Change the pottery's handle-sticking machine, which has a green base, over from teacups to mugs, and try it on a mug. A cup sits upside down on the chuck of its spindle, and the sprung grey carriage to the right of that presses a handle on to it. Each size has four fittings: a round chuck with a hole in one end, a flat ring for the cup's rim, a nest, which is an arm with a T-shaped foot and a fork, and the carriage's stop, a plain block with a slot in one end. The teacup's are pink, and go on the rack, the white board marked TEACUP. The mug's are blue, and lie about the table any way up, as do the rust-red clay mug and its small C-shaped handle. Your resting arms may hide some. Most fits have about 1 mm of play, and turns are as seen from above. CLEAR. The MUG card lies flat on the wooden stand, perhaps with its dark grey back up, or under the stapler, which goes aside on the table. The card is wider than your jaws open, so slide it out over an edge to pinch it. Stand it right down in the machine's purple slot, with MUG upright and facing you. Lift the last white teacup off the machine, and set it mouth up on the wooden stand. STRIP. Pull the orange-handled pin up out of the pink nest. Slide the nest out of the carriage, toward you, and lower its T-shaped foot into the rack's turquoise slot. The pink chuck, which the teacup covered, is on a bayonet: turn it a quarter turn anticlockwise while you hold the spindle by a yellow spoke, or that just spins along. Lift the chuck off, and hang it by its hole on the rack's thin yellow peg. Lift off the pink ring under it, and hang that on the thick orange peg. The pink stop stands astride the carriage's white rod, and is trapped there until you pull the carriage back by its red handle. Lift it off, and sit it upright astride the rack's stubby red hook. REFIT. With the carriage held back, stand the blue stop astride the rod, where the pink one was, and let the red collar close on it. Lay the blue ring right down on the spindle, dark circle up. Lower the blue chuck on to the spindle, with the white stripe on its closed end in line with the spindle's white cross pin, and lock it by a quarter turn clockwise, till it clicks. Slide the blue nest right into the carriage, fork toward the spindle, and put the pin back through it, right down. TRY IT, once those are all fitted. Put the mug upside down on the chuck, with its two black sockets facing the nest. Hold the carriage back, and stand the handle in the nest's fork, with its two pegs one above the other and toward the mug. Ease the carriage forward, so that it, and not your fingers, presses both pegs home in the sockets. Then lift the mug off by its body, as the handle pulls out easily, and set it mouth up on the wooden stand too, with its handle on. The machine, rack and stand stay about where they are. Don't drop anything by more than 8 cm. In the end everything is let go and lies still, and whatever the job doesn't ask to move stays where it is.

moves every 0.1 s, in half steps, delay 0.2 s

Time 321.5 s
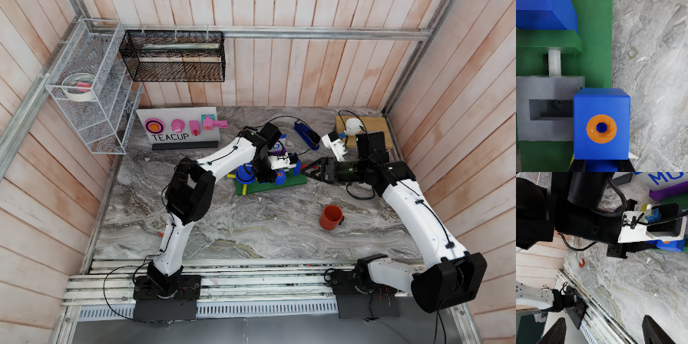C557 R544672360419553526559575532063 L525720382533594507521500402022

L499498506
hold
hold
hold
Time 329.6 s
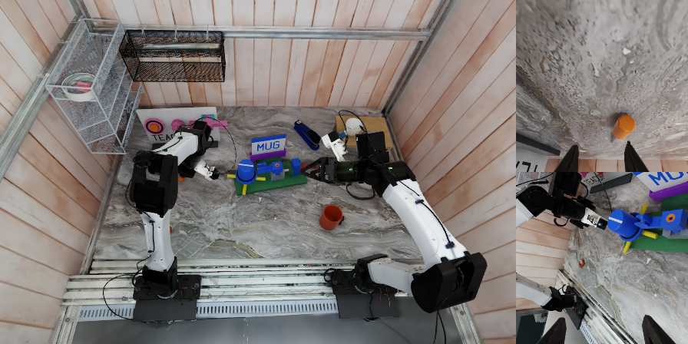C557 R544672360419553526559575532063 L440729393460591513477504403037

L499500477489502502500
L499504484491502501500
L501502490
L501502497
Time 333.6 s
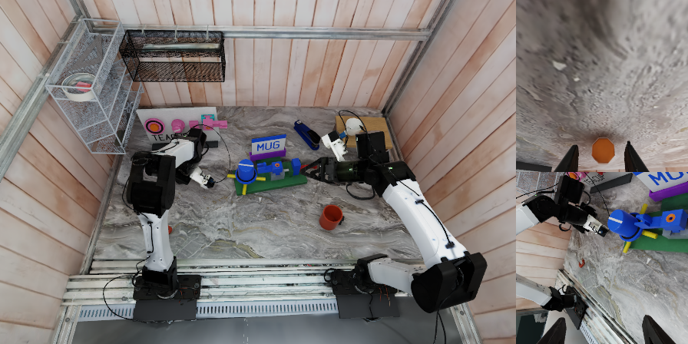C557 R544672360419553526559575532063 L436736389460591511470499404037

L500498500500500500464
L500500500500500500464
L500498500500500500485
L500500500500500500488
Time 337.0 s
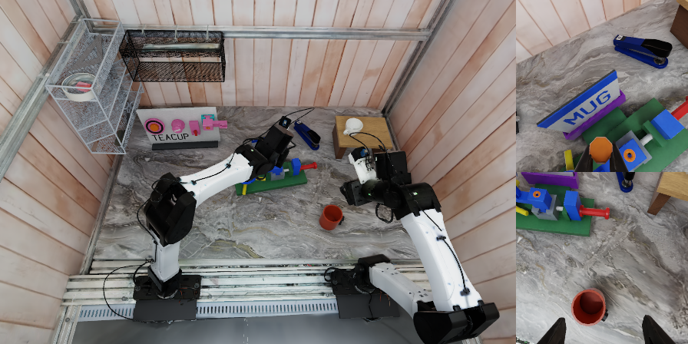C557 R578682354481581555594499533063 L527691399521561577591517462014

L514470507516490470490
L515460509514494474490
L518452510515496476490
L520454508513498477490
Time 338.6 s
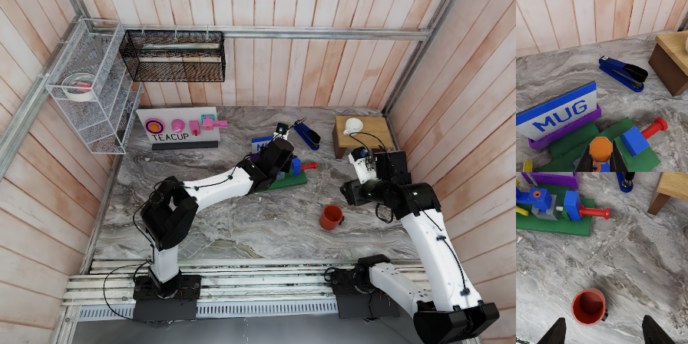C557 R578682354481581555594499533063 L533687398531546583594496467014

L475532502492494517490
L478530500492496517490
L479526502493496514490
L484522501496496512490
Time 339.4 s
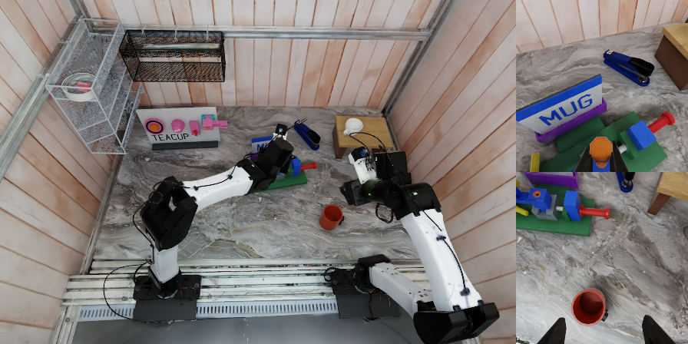C557 R578682354481581555594499533063 L530690397526550582595501469014

L501510502
L500512500499500498490
L496512498502500496490
L498514497
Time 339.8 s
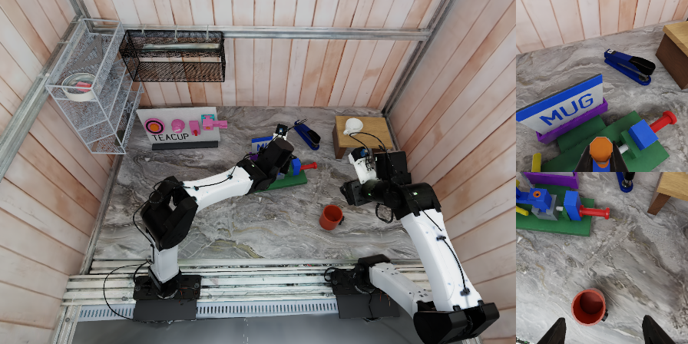C557 R578682354481581555594499533063 L530690398526550582595502469014

L498520497
L500508500
L503502501
hold
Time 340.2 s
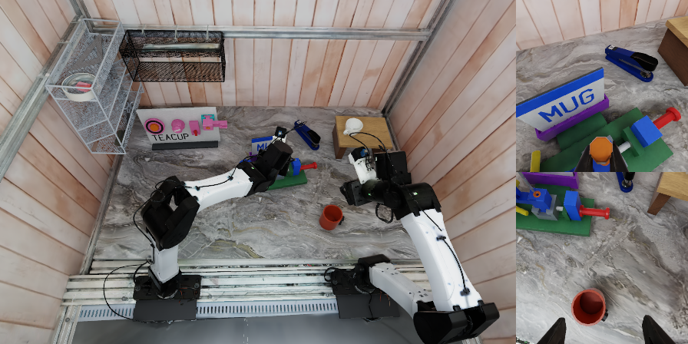C557 R578682354481581555594499533063 L529693397526550582595502469014

hold
L499504498
L499506498
L499506498
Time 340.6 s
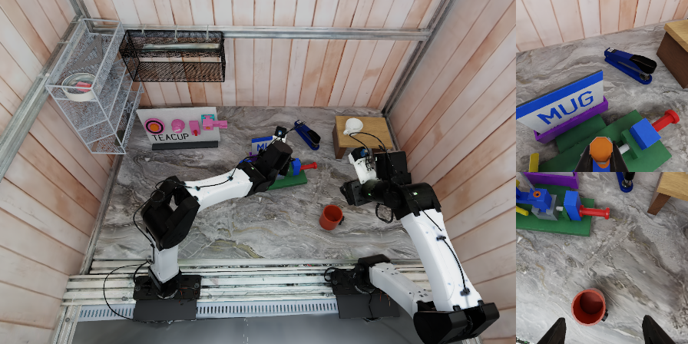C557 R578682354481581555594499533063 L530692397526550583595501469014

hold
hold
hold
hold
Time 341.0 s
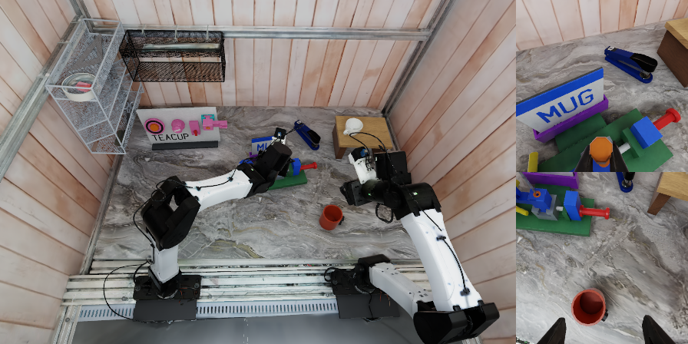C557 R578682354481581555594499533063 L529693397526549583595501469014

hold
hold
hold
L501500497
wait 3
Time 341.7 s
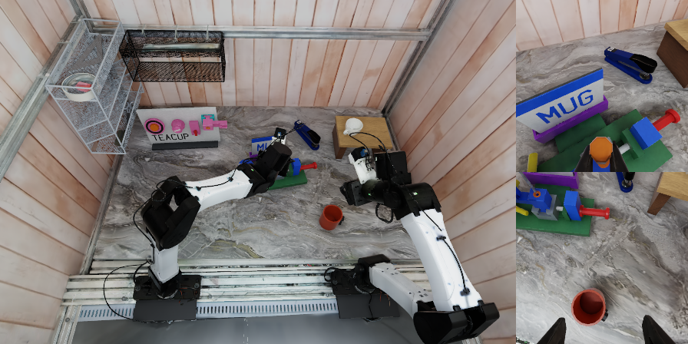C557 R578682354481581555594499533063 L529693397527549583595501469014

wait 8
L502500499
L500504500
L500508500
L500510500
L502510499499500498490
L500514500
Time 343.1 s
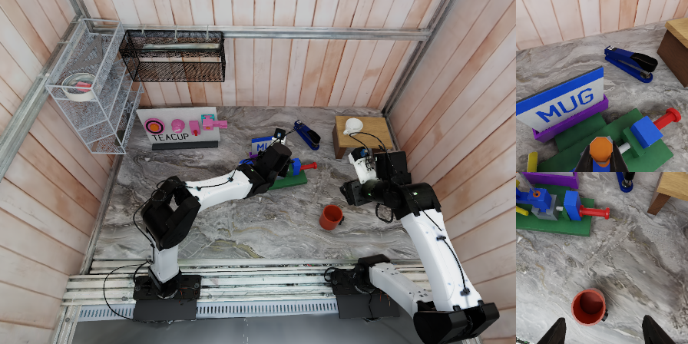C557 R578682354481581555594499533063 L529694397527549583595501469014

L500514500
L502512499
L503508501
L503508501
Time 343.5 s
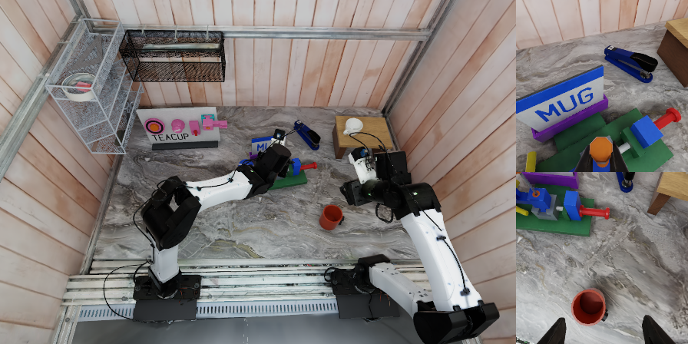C557 R578682354481581555594499533063 L529694397527549583595500469014

L503508501
L503508501
L503508501
L503508501
L503508501
L501508502
L501508502
L502504499
L500504500
hold
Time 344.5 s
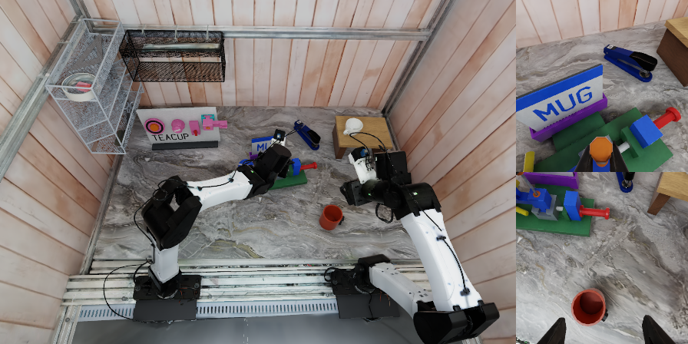C557 R578682355481581555594499533063 L529695397527549583595500469014

hold
L500504500
L502508499
L500514500
L498518501
L498516501
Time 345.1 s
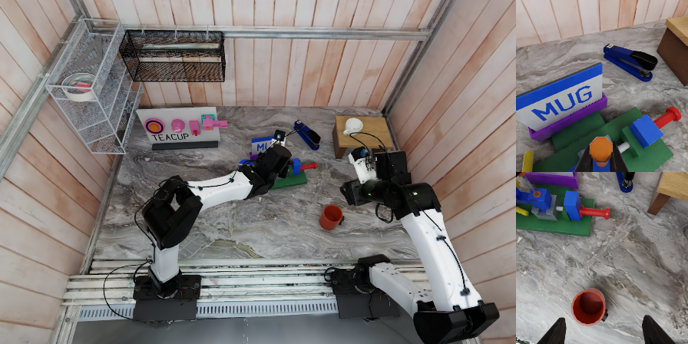C557 R578682355481581555594499533063 L530696397527549583595500469014

L500514500
L501512502
L499514503
L499510503
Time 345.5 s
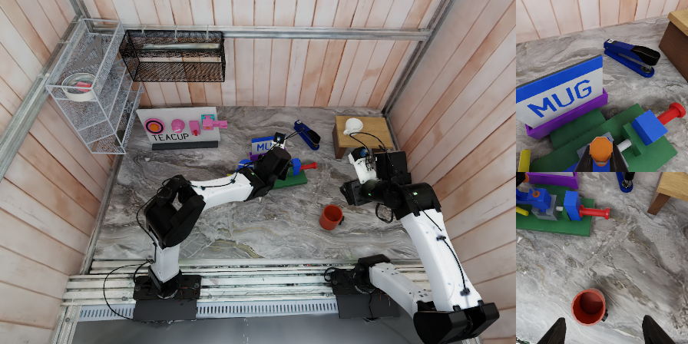C557 R578682355481581555594499533063 L529699397527550582595500469014

L500510500
L500510500
L500514500
L498512501
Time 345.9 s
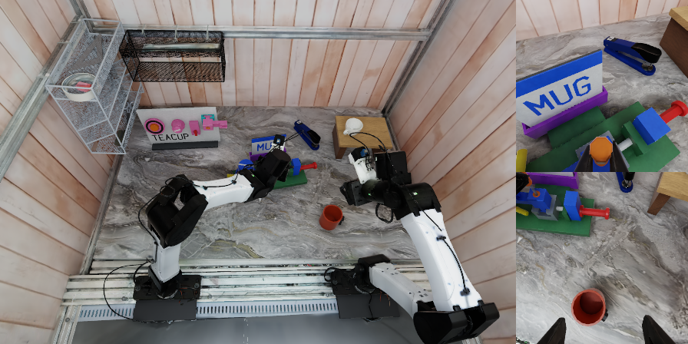C557 R578682355481581555594499533063 L530701397527550583595500469014

L498514501
L501512502
L501516502
L500512500
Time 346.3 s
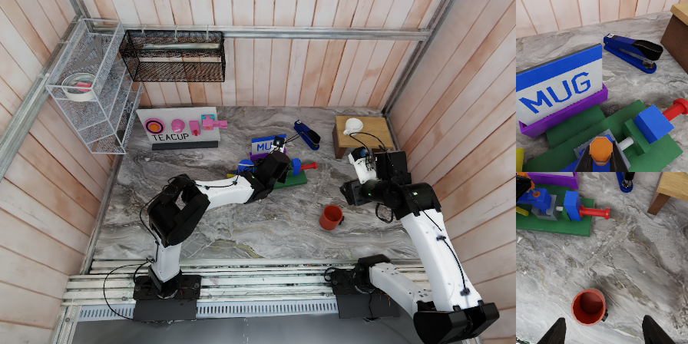C557 R578682355481581555594499533063 L530703397527550583595500469014

L498512501
L498510501
L500514500
L498512501
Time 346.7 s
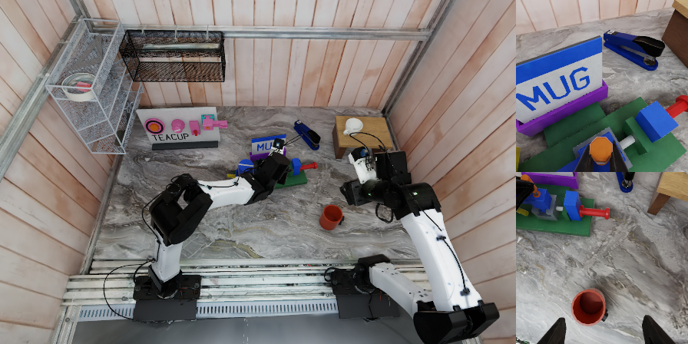C557 R578682355481581555594499533063 L530706397527550582595500469014

L500512500
L501512502
L498516501
L498512501
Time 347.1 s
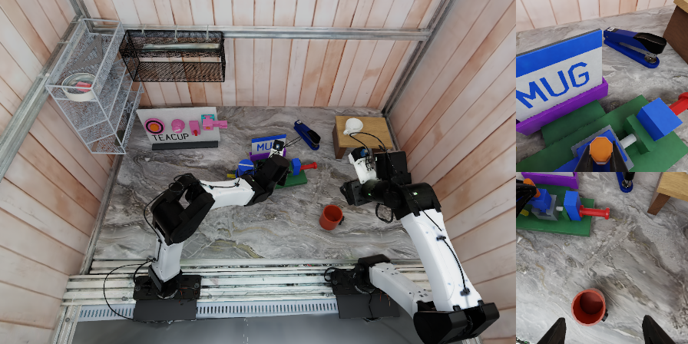C557 R578682355481581555594499533063 L530708397527550582595500469014

L498510501
L498510501
L498510501
L498510501
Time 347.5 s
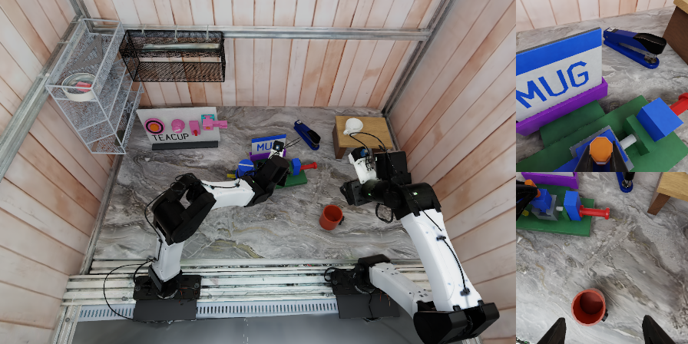C557 R578682355481581555594499533063 L530708397527549583595500469014

L498510501
L498510501
L498510501
L498510501
L498510501498500501516
L498510501498500501516
L497510499498500501513
hold
L497492499
L497492499
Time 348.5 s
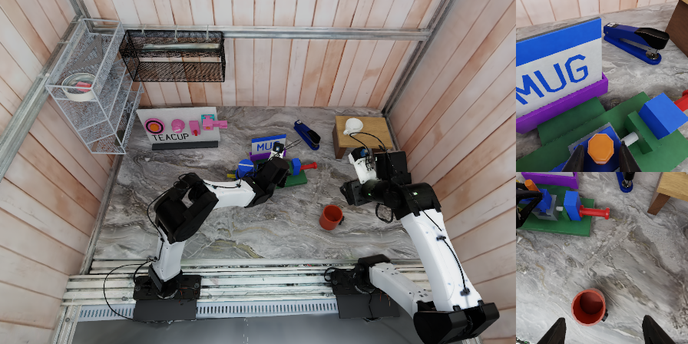C557 R578682355481581555594499533063 L530711397527550583595500469029

R494520499498478489506 L492486484500498500500
R488542496494456480506 L484478468498496501500
R485580488485438474515 L482468454498498501500
R482608480475428473512 L483460452501498502500
R487620470469428478511 L491460465
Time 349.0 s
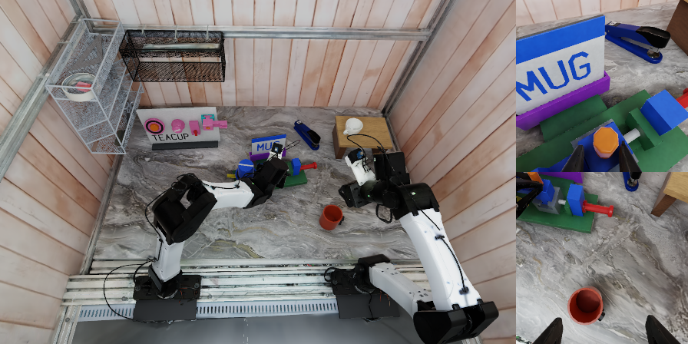C557 R577685354481583553590494542071 L528711395527550582595500469029

R489618462467432483505 L495466482
R492594462473446492500 L494476494
R492570462479458497500 L493482497
R492538477487472502500 L495480496
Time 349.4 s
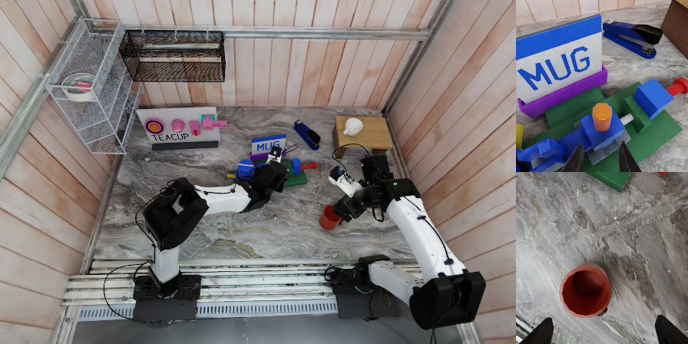C557 R577704350479593529572495569084 L527708391527551582595500468029

R492518484492484503500 L495480496
R493506490496490505500 L496480498
R493504490494494506500 L499482498
R494504487493496504500 L499490498
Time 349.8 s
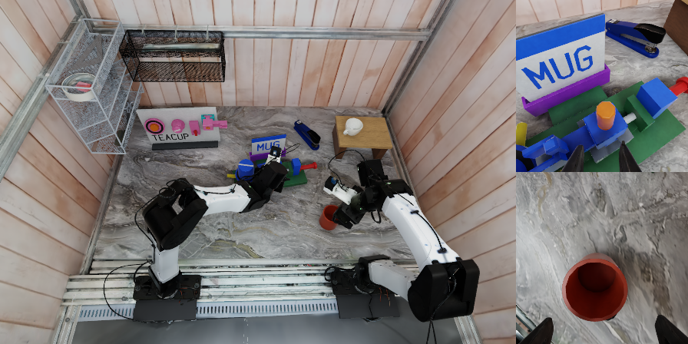C557 R577710348478595522562497578084 L527707391526551582595501469029

R493504486493496504500
R496506486492498503500
R497506488492498503500
R500506488494500502500
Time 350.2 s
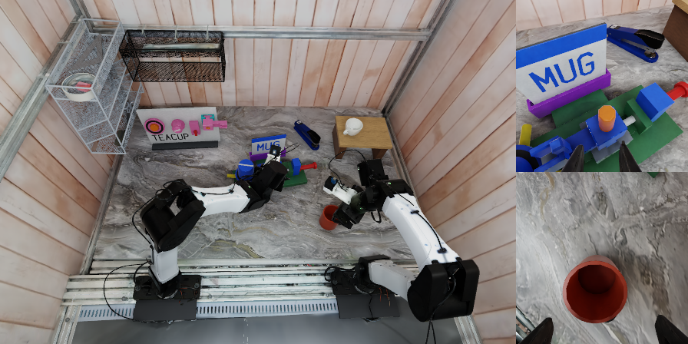C557 R577710348476595522561497579084 L526705390526549583595501470029

R500504493
R501500494
hold
hold
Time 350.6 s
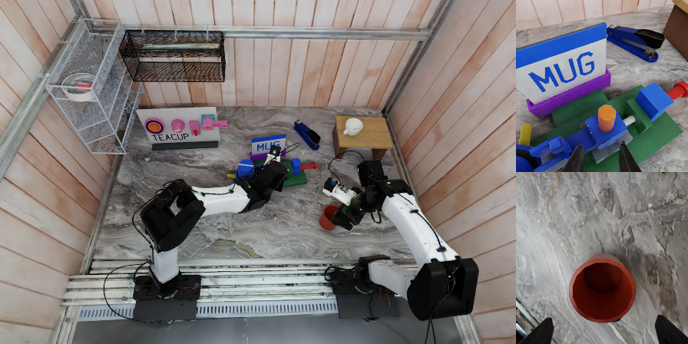C557 R576711346475595519561500580084 L526705390526550583595501470029

hold
hold
hold
hold
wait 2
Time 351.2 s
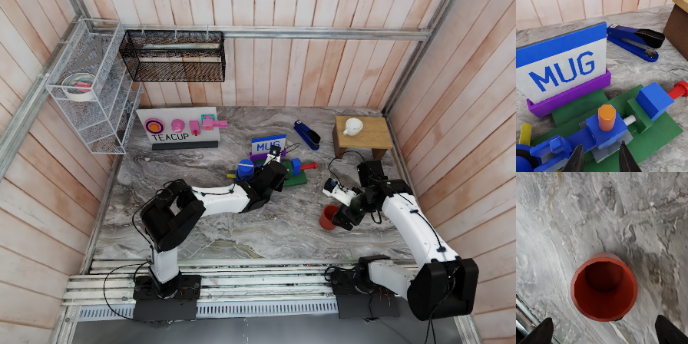C557 R576711346475595519561500580084 L526705390526550583595501470029

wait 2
R497516507500506500500
R494532509500510500500
R489546512500510500500
R489550517500510500500
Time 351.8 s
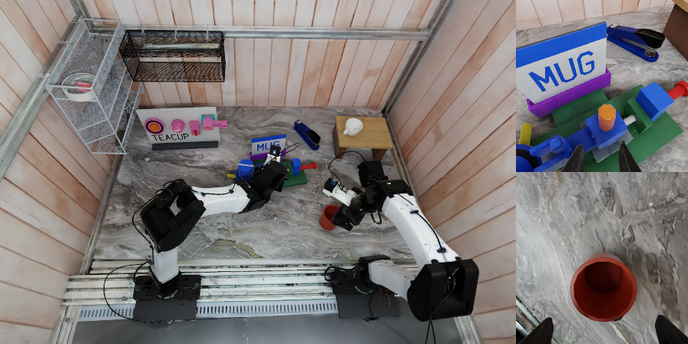C557 R576712346475595519562501578084 L526705390526550583595501470029

R490538521502506499500
R493532522503506498500
R493526522505504497500
R494526516
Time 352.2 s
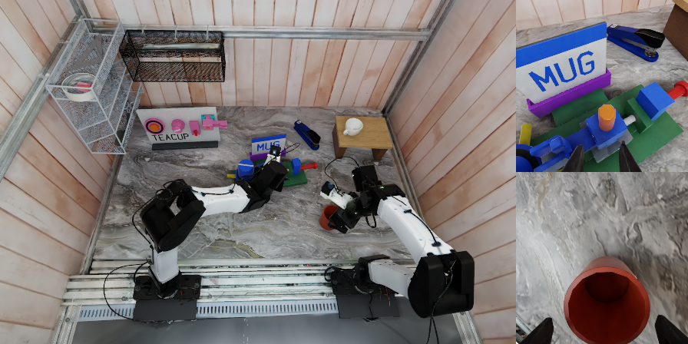C557 R575718347475595518565503576084 L526705390526550583595501470029

R495526515
R495524515
R496522512
R496522512
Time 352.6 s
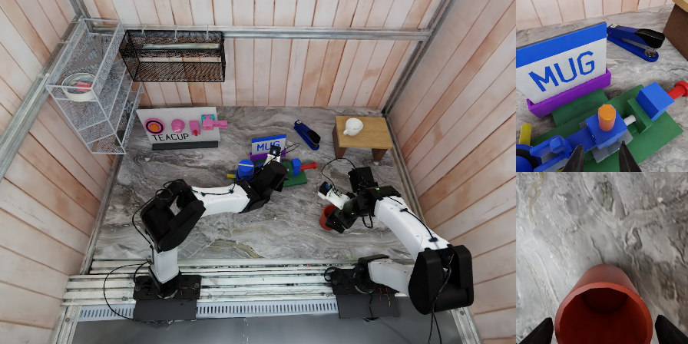C557 R574721348475595519565502576084 L526705390526550583595501470029

R497520509
R498516508
R497512507
R499510506
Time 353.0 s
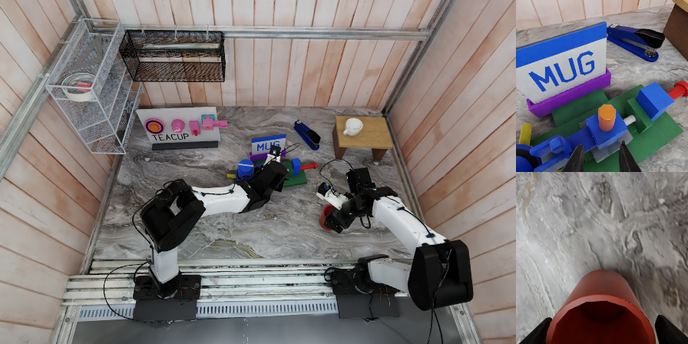C557 R573723349475595520565502576084 L526705390526550583595501470029

R501510504
R501510502
R501510502
R501508502
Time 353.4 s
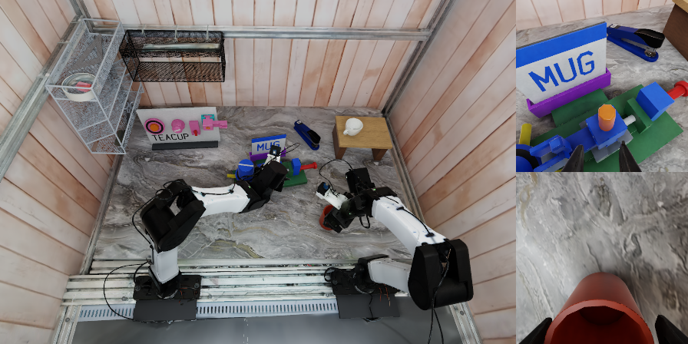C557 R573723349475595521566501576084 L526705390526550583595501470029

R501504502
hold
hold
hold
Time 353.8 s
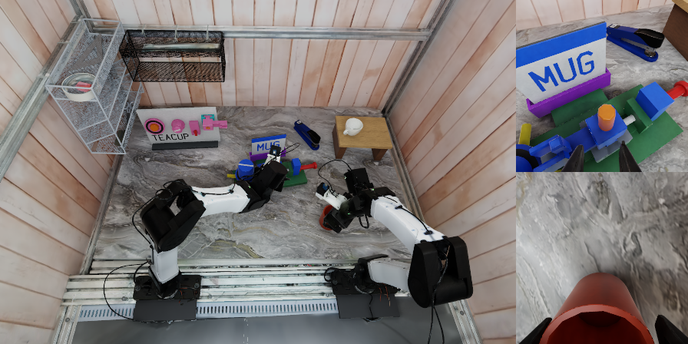C557 R573725350476595520566500575084 L526705390526550583595501470029

hold
R499500498498500501495
R499500498498500501495
R499500498498500501490
R499500498500500500490
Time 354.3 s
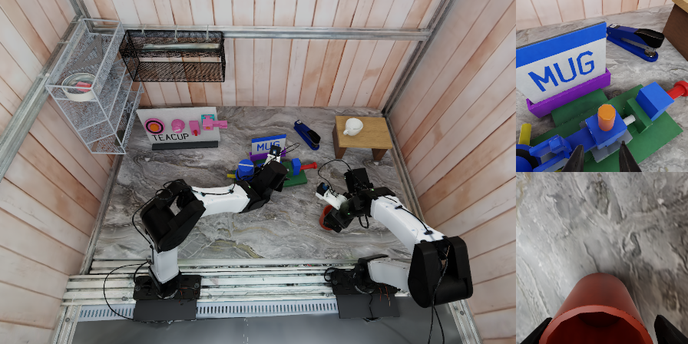C557 R573725350477595520566500575082 L526705390526550583595501470029

R499500498500498500490
R500500500500500500490
R500500500500500500490
R500500500500500500490
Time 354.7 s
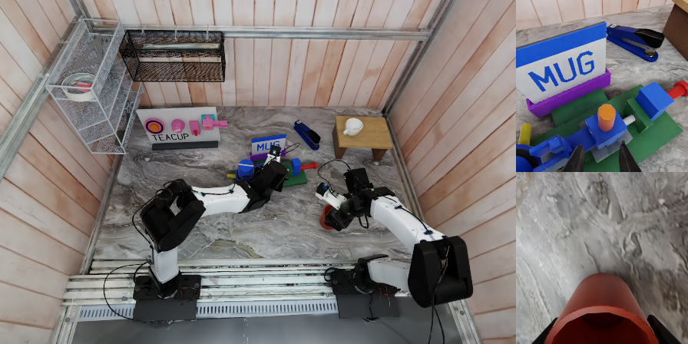C557 R573725350477595520566500575068 L526705390526550583595501470029

R500500500500500500495
R500500500500500500495
R500500500500500500495
R500500500500500500505
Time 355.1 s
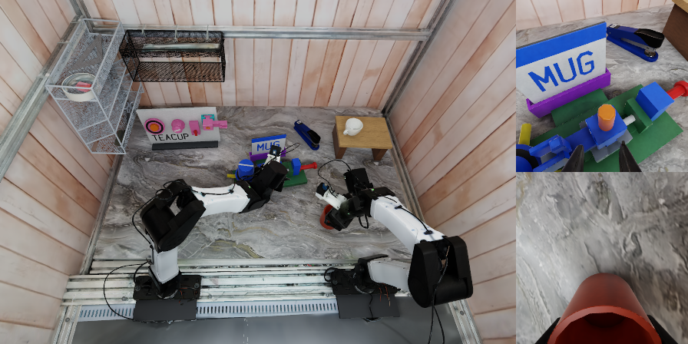C557 R573725350476595520566500575066 L526705390526550583595501470029

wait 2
R503484486493500500500 L504496492486504490507
R506466472487500499500 L506492487473506482507
R500438486493496500500 L502458489461504463517
R493412507505494504500 L498420494455502446514
R473392546528482513500 L478380500449496426524
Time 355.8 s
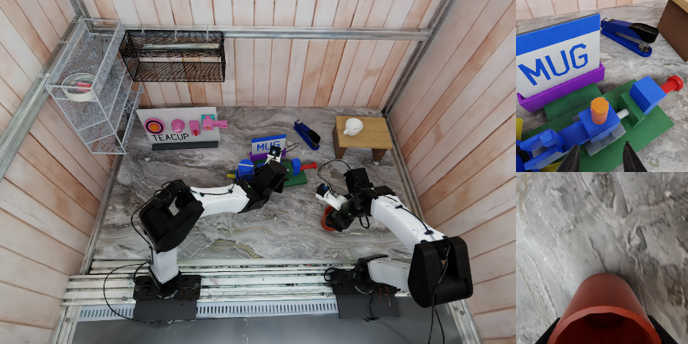C557 R574723347478596515566504575066 L527706388531555577594492468041

R454388568541472519500 L463366495441494414517
R428398583554454524500 L450376475432494411523
R410406595564440528500 L448390460425498411515
R391404603576428529500 L447404437420502414516
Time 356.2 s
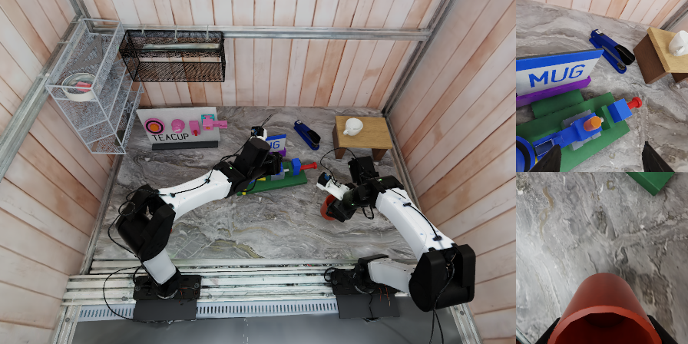C557 R571710354472593525561497579066 L521687391548555569586454477067

R381394607585422530500 L445406424418506415508
R373376602594418529500 L442400416423506419500
R372360594602418531500 L438394414428506423500
R374350578608420530500 L445404416439508437500
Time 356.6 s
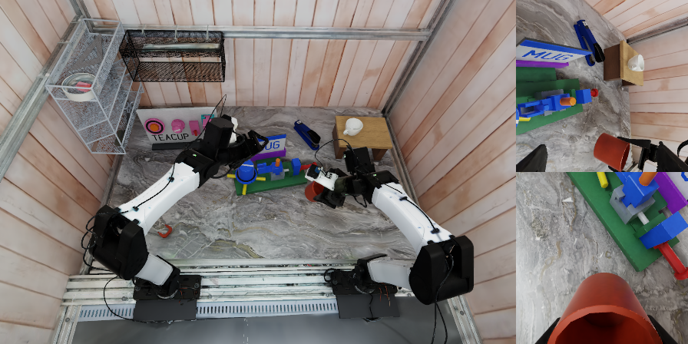C557 R555701367449577537531476592066 L507668386570548553553416506086

R379346563610420528500 L454416423449508448500
R384344545613422526500 L471434438462508460500
R389340532616424527500 L478444452474506472500
R398340512619428527500 L489462469483506482500
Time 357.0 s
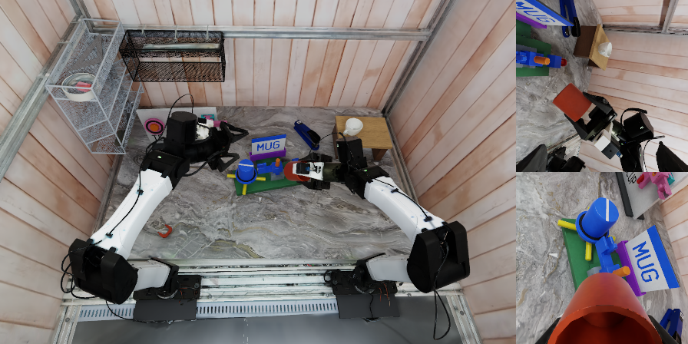C557 R539688377426553541502441580066 L496654376582536545527407526086

R403342499621430528500 L495476482489506491500
R414348485619434527500 L501486490492504496500
R420356473619438527500 L499488496495504496500
R436372468607446525500 L499488498
